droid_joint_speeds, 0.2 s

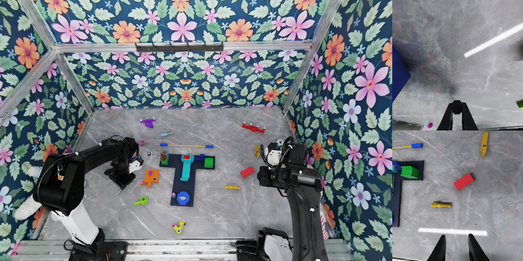R joints -13 54 54 -64 -17 -6, 218 -306 181, 46 18 -87, 0 -98 -20, 27. L joints -14 103 63 -62 -8 19, 251 267 31, -18 19 -97, -57 -82 -5, 12. Camera -119 -67 883, 62 1 -78, 0 -100 -1

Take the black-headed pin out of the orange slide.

[0.00, 0.00, 0.00, 0.00, 0.00, 0.00, 0.71, 0.00, 0.00, 0.00, 0.00, 0.01, -0.01, 1.00]
